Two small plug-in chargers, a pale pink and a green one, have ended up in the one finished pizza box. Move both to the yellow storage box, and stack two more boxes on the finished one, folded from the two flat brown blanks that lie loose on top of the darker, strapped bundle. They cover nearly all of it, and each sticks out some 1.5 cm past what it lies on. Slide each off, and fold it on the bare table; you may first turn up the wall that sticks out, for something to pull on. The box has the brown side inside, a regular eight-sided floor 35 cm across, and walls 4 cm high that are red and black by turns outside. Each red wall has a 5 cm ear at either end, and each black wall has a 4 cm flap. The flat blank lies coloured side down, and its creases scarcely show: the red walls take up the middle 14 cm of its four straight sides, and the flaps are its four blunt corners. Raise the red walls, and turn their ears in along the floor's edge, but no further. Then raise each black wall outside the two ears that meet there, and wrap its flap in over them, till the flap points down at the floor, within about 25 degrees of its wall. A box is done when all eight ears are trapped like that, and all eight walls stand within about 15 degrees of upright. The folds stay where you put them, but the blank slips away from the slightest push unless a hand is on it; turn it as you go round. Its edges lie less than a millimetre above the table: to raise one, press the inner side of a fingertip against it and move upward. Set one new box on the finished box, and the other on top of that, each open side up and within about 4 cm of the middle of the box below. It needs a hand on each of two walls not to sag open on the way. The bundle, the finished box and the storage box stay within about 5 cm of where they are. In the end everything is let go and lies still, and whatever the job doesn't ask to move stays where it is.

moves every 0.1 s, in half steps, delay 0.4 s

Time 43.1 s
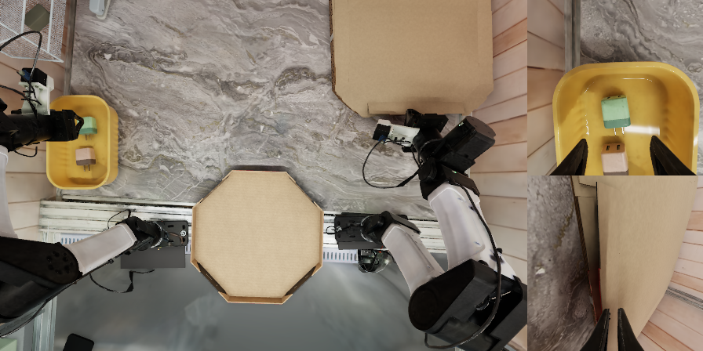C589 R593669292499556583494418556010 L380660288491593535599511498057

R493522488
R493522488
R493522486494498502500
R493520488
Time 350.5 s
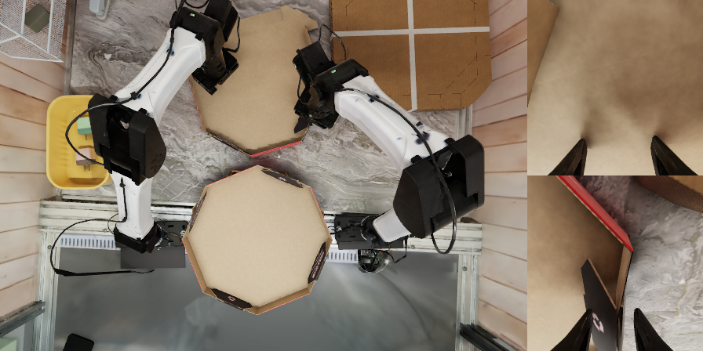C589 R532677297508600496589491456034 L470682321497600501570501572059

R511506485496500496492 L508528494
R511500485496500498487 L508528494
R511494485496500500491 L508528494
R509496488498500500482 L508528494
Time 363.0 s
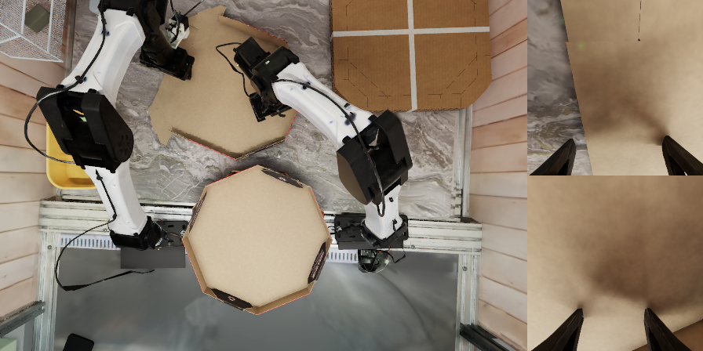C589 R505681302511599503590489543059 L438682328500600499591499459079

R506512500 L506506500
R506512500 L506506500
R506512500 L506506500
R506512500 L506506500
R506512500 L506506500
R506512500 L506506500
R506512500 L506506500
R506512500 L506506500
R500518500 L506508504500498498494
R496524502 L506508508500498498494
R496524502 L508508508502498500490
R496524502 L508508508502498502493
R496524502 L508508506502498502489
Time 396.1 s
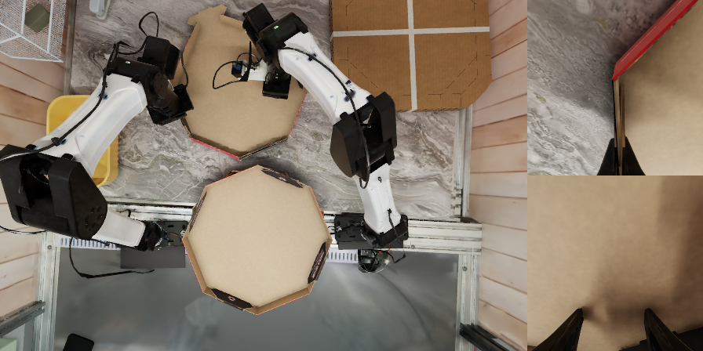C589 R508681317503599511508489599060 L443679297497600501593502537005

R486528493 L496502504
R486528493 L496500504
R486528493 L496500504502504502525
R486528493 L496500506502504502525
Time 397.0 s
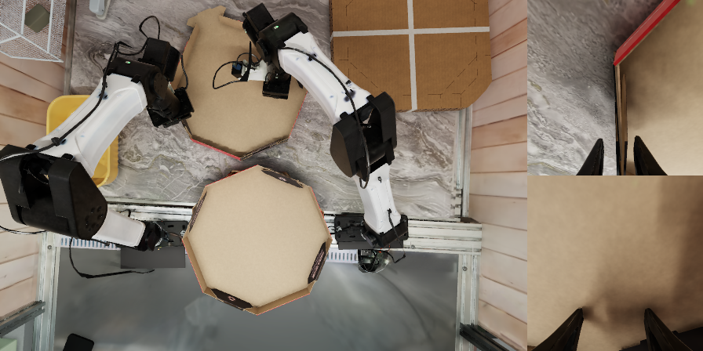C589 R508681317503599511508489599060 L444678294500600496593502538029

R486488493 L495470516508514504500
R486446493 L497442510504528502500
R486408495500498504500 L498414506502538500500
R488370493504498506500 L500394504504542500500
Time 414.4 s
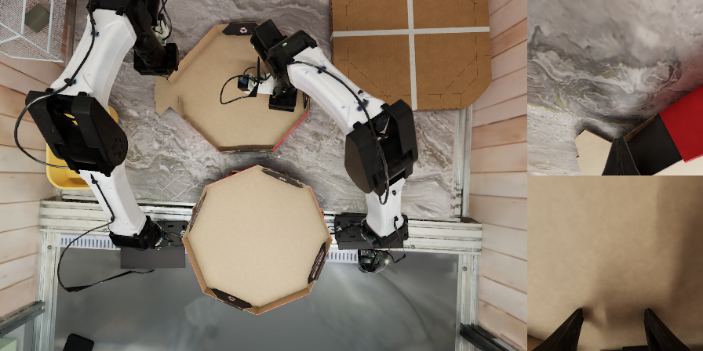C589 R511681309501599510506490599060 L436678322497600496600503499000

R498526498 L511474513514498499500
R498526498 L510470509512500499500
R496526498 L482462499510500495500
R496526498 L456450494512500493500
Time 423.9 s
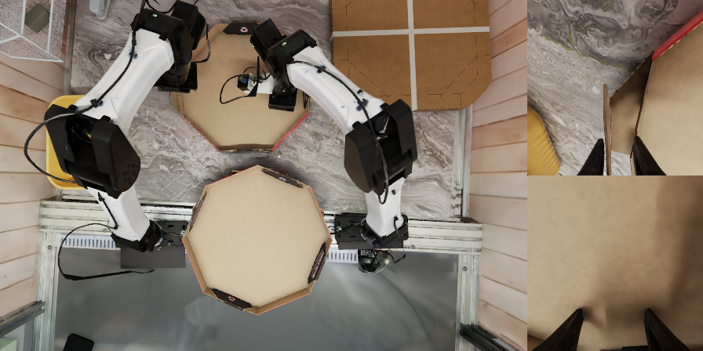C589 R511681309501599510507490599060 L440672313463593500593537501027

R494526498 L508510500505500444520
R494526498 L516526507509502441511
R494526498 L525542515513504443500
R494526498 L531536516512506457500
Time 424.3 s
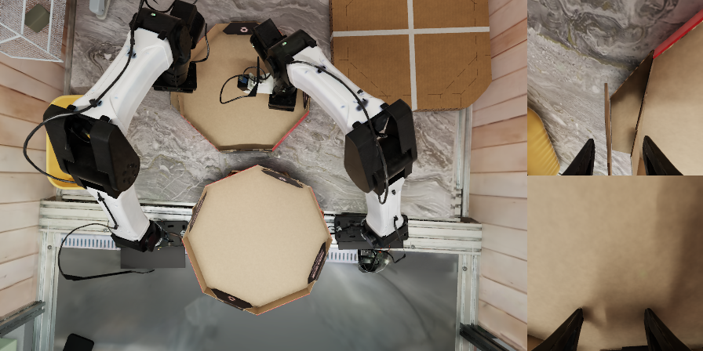C589 R511681309501599510507490599060 L439674312468595497595532501052

R494526498 L533520518512508469500
R494528498 L535506522513506479500
R494526498 L543496518511506485500
R494526498 L551486515511504485500
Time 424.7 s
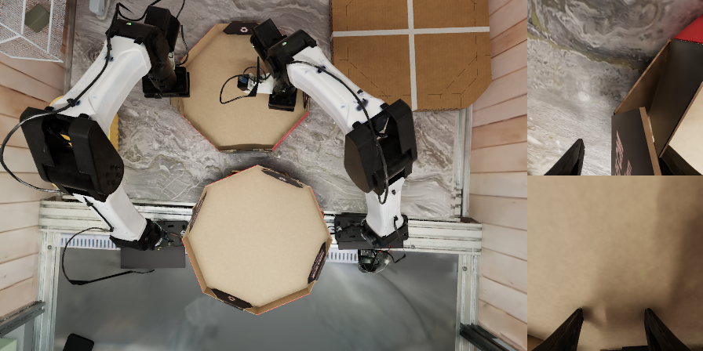C589 R511681309501599510507490599060 L437681310489599495599511504063

R494526498 L549482512507504488500
R494526498 L545476510505502490492
R494526498 L537472510506502492492
R494526498 L532474506504500492495
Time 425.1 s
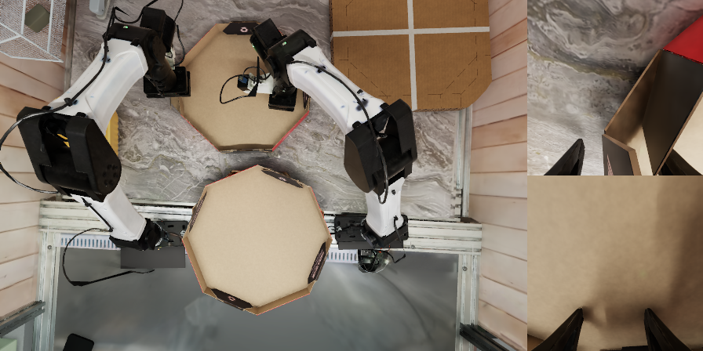C589 R511681309501599510507490599060 L440681312493600499600507503063

R494526498 L532480500502502492500
R494526498 L532480500502502492500
R494526498 L532482502502502492500
R494526498 L534486502502502492500
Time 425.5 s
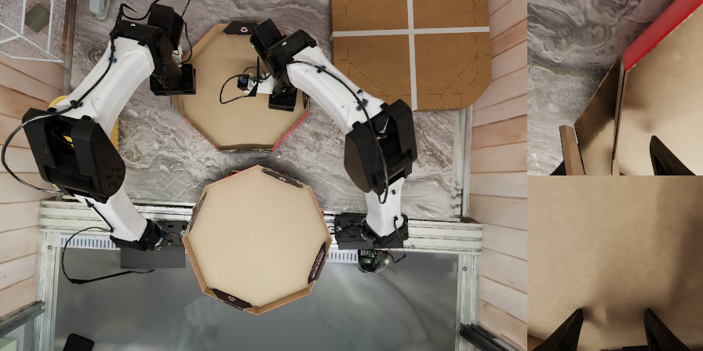C589 R511681309501599510507490599060 L444679313494600500600505502056

R496526498 L532490502502502492500
R496526500 L526494501502502492500
R494526498 L522498501502500492500
R494526498 L518498501502500492500
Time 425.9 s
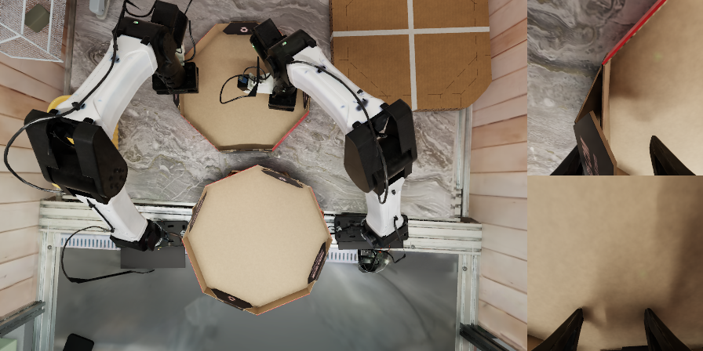C589 R511681309501599510507490599060 L446676313495600501600505502056

R494526498 L518498501502502492500
R494526498 L518498501502502492500
R494526498 L516498501502502494500
R494526498 L514498501502502494500
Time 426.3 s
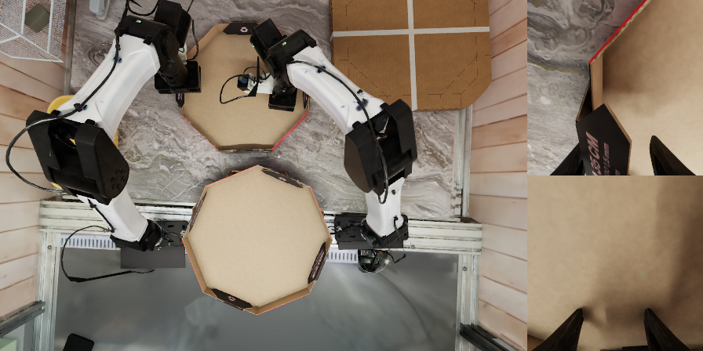C589 R511681309501599510507490599060 L448676313495600501600505503056

R494526498 L512498501
R494526498 L506498502
R494526498
R494526498 L496498502
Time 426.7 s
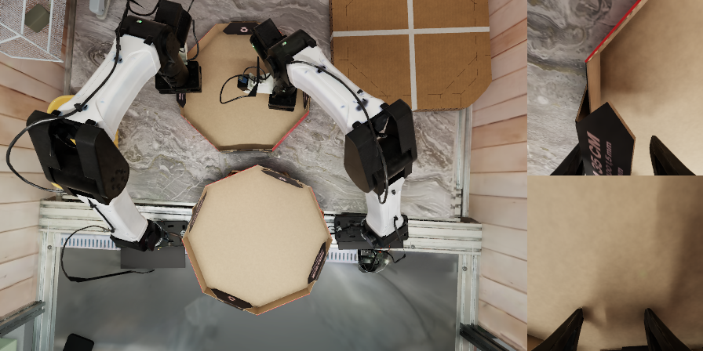C589 R511681309501599510507490599060 L449676313496600501600504502056

R494526498 L496498502
R494526498 L494498500
R494526498 L494498500
R494526498 L494498500
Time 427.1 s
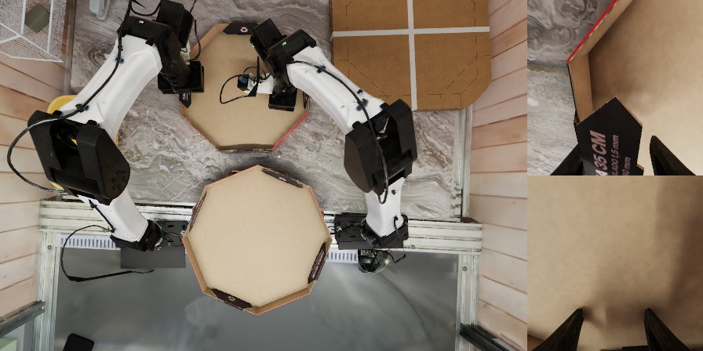C589 R511681309501599510507490599060 L450676313498600501600502502056

R494526498 L496498500
R494526498
R494526498
R494526498
R494526498 L492450500500498500495
R494526498 L490404503500498500495
R494526500 L490400503
R494526498 L490418501
R494526498 L457458484
R494526498 L427482480492500502500
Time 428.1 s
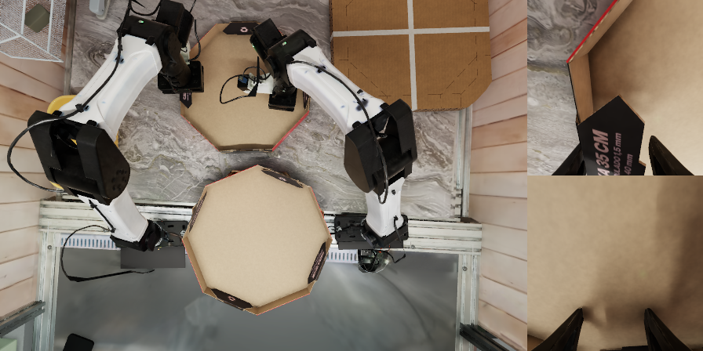C589 R511681309501599510507490599060 L450673313498600501600502502052

R494526500 L429488488494500502500
R494526498 L463506488
R494526498 L506524492
R494526498 L524550493
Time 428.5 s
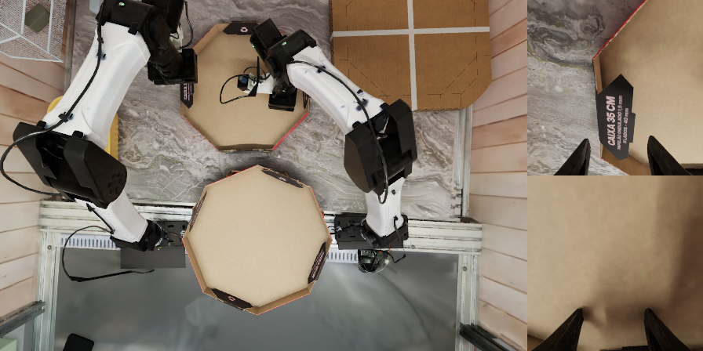C589 R511681309501599510507490599060 L447664315499600503600501502052

R494526498 L526560501
R494526498 L520560505
R494526498 L514546509
R494526498 L512544509502500500493
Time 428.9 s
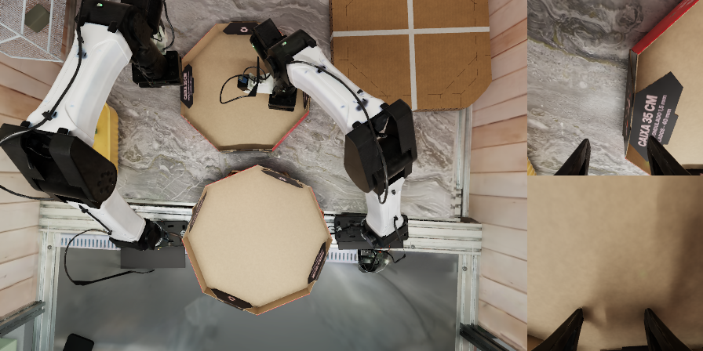C589 R511681309501599510507490599060 L441667313498600500600502503052

R494526498 L510546507500500500493
R494526498 L510550501498500500495
R494526498 L508546500
R494526498 L512542499496498502488
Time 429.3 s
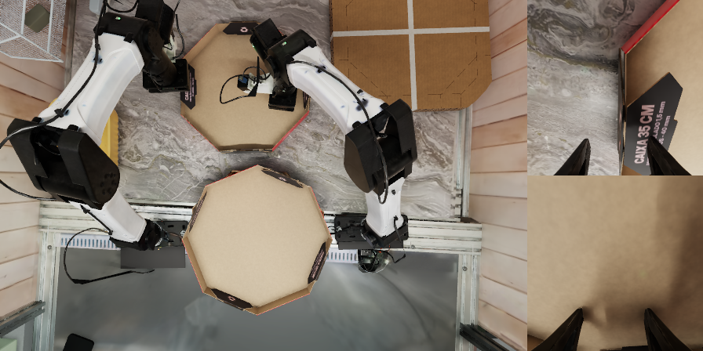C589 R511681309501599510507490599060 L443672313498600502600502502049

R494526498 L514538499494498502489
R494526498 L512532497494500502493
R494526500 L506528496494500502492
R496526498 L504522496496498502492
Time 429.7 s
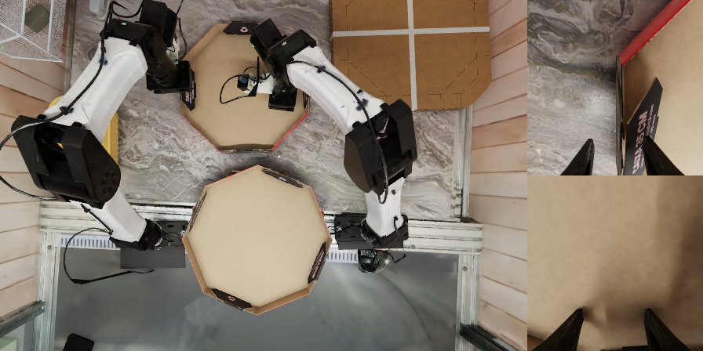C589 R511681309501599510507490599060 L444676314499600504600501502040

R494526500 L500518496494498502488
R494526498 L498516494494500502492
R494526498 L496510494494500502488
R494526498 L492506494494500502491
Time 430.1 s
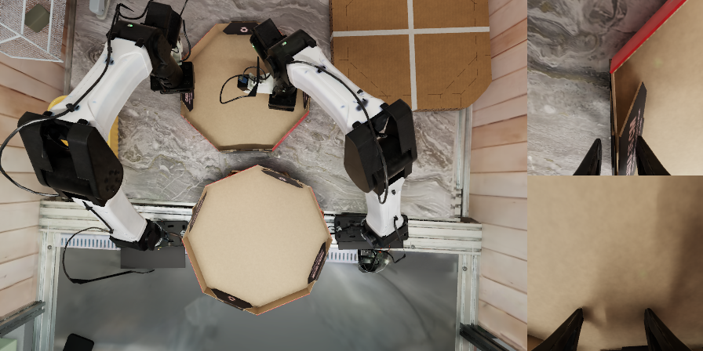C589 R511681309501599510507490599060 L445678314499600504600501502028

R494526498 L492506494494500502483
R494526498 L494506492494500502487
R494526498 L502508494494500498495
R494526498 L502508494494498498495
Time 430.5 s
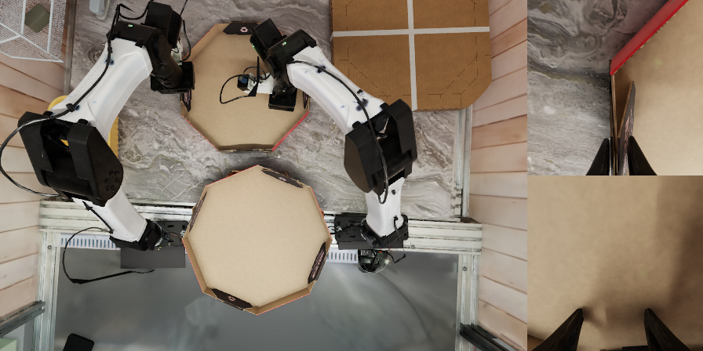C589 R511681309501599510507490599060 L445678314499600504600501502013

R494526498 L502508494494498498495
R494526498 L502508494
R494526498 L502508494
R494526498 L502508494
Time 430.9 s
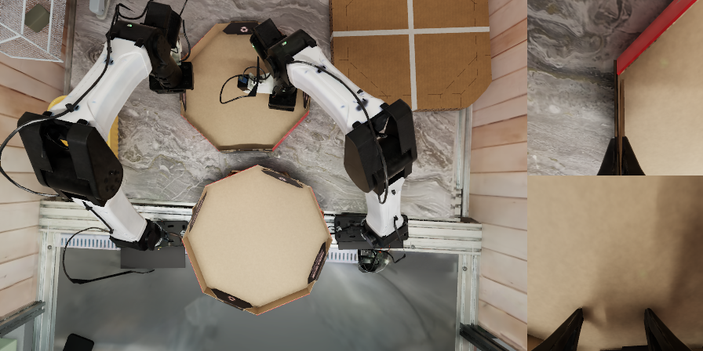C589 R511681309501599510507490599060 L444678314497600504600503501005

R494526498 L504506494
R494526498 L502506494
R492526498 L502506494
R492526498 L502506494
R492526498 L502506494
R494526498 L502506494
R494526498 L502506494
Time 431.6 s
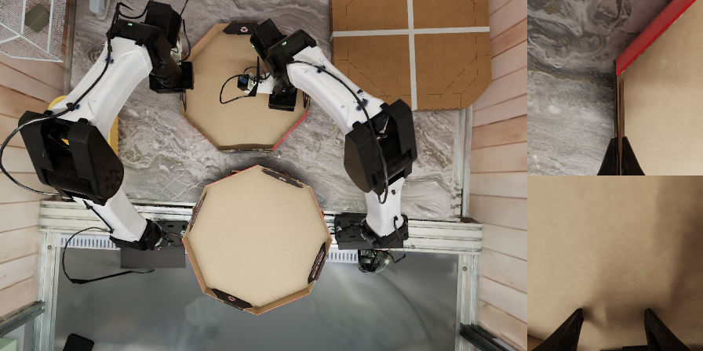C589 R511681309501599510507490599060 L444678314497600503600503501005

R494526498 L502506494
R494526498 L502506494
R494526498 L502506494
R494526498 L502506494498498500525
R494526498 L502504494498498500525
R494526498 L500504496498502500519
R494526498 L492492508506504506500
R492526498 L493484518512506505500
R492526496 L493484518512506505500
R492494498498486502500 L491456518516516505500
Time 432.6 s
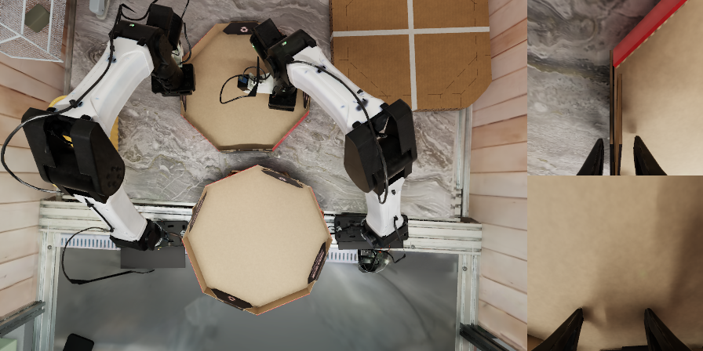C589 R511681309501599510507490599060 L445680311500600496600500505028

R494460498498474506500 L493430516522528505500
R492426500500462508500 L495406514524536503500
R490396499499456512500 L497394510526540501500
R490376499499454514500 L503424528522540499515
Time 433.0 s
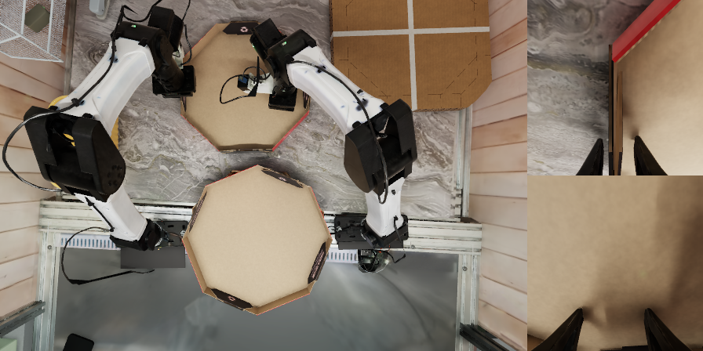C589 R511681309501599510506490599060 L445680312499600497600501503028

R496368494499454516500 L512456547520540499515
R499392486497464512500 L515480551516532499509
R510426451495464512484 L519494559516532499500
R518454421495464512484 L523506565514532497500
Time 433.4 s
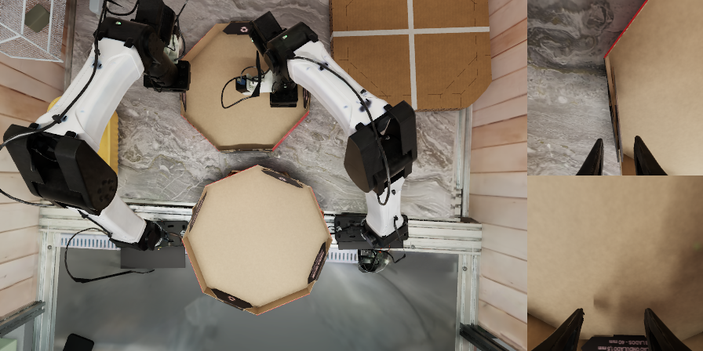C589 R510673311496599510488490599060 L444668313500600509599501487034

R518464419497468512491 L523506563514528497500
R508462427503466516500 L526504569516530495500
R499462436507464522500 L530500573518532493500
R499470442505468520500 L527498565516528491500
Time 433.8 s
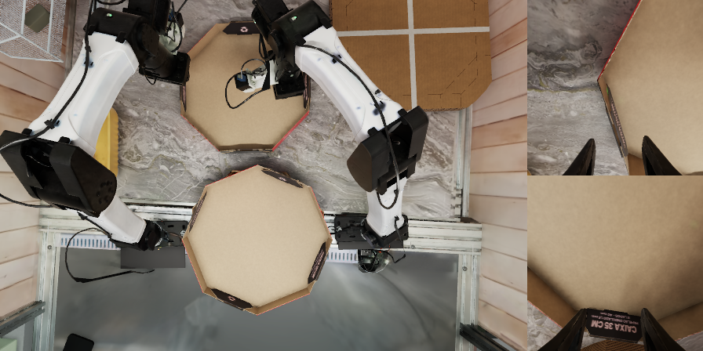C589 R513665306492600504471494595044 L446666320502599515596502472043

R499470436505466520500 L530500569516530491500
R495472432505464522500 L532502570515534489500
R495474436503468518500 L531502564514530491500
R486500459503464520500 L531504566513532489500
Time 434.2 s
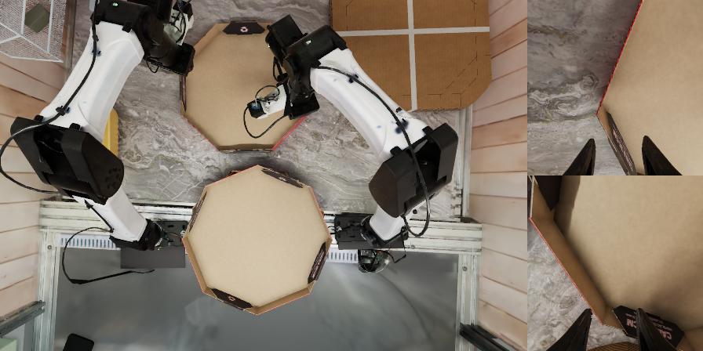C589 R519665294489599499457496590044 L448666328505598520592503460043

R479522485501462520500 L527504567513532489500
R482528493501468516500 L523500559513528489500
R482524499501472514500 L516520537509524490500
R482520499499478512500 L511534517508520492500
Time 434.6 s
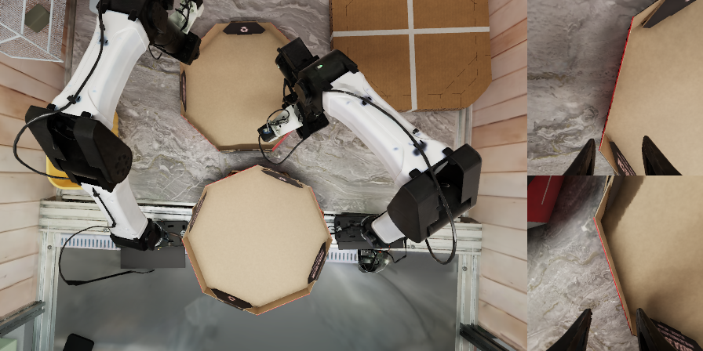C589 R521666285484599496445494583044 L452667336511596524585503448043

R486518497499480510500 L509542516508518492500
R488514495497484510500 L509544514506516492500
R492510494496488508500 L509528520510514492500
R492506494496490508500 L509524522510510492500
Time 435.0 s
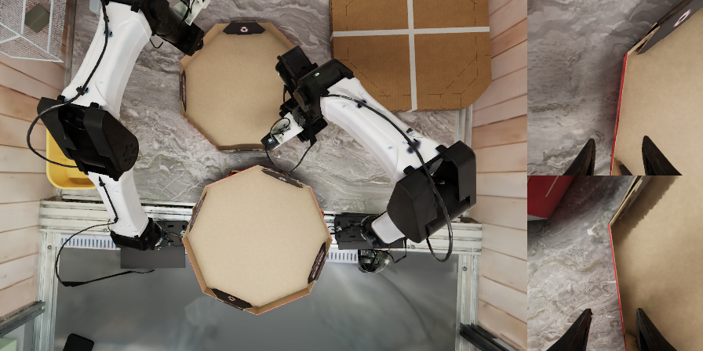C589 R520672285480598493434492574044 L454669342517595527579503439043

R494506494496492506500 L507526516508510492500
R494504492496492506500 L507524516508508492500
R494504492496492506500 L507524516508508492500
R494504492496494506500 L507522516508508492500
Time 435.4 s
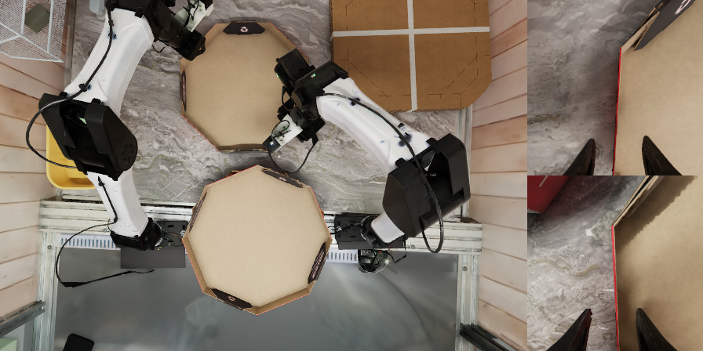C589 R519675285479597491429491570044 L454674342519594526575503434043

R496500494496496506500 L507514516508508494500
R496496494496498504500 L509508516506506494500
R496492494 L507504514506504494500
R494492492 L507504514504504494500
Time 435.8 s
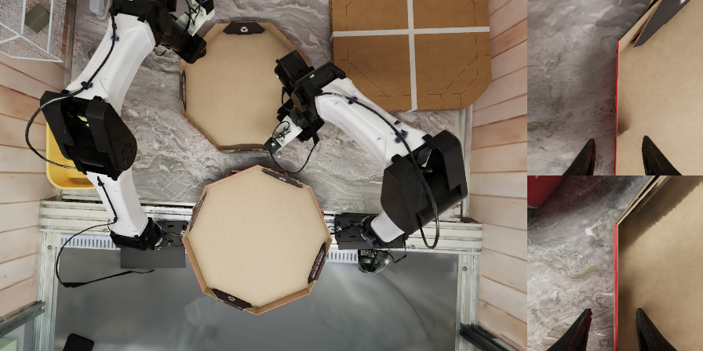C589 R519677285478597490426490567044 L454678342521594527574502432043

R494492492 L507506512504502494500
R494492492 L507504512504502494500
R496492492 L505506510
R496492494 L502508506
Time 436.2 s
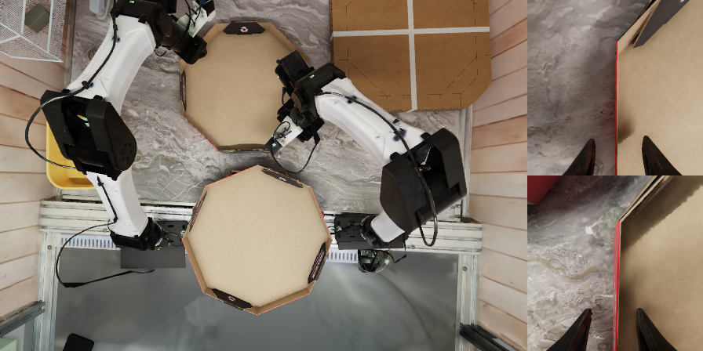C589 R519678285478597490426490566044 L454678342522594528573503431043

R498492496 L502508502
R500494496 L502506500
R500494498
R498494500
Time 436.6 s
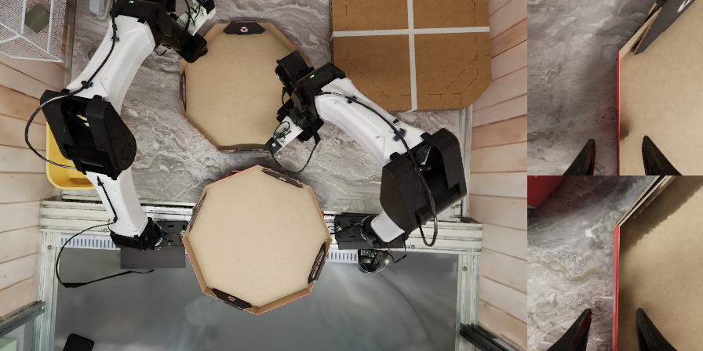C589 R519678285477597489426490567044 L455678344525592529572503431043

R498494502
R498494502
R498494504
R498494504
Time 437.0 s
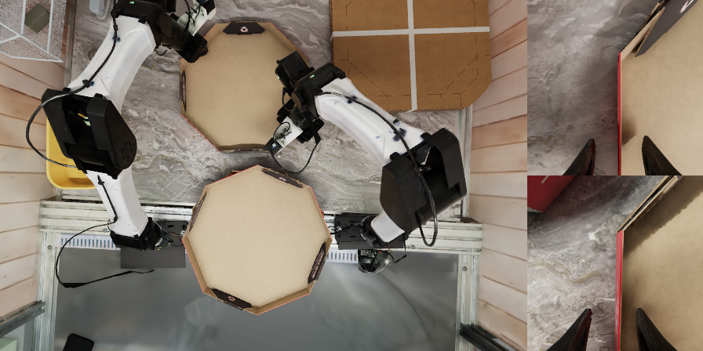C589 R519678284477596488426491567044 L455679344525592529572502431043

R498496504
R498496504
R498496502
R498496502
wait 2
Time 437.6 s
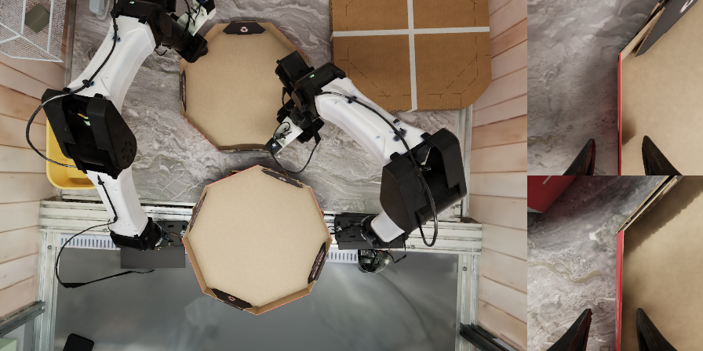C589 R519677284477596488426490567044 L455679344525592529572502431043

R500498502502500500460 L498500498500500500460
R500498502502500500460 L498500500500500500460
R500498502502500500476 L500498500500500500476
L500496504
L500496504
L498496504
R500484502 L500480502
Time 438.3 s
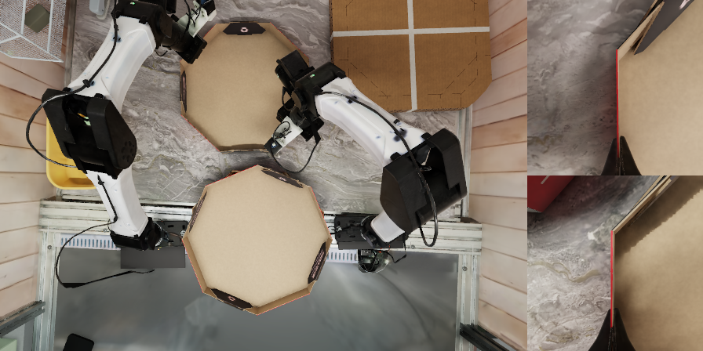C589 R519677284476596488426490567001 L455679343525593528572502430001

R498468502 L500464500
R498434500 L500428498
R498406498 L502394498
R500390496 L500370494
R500386492 L499360488
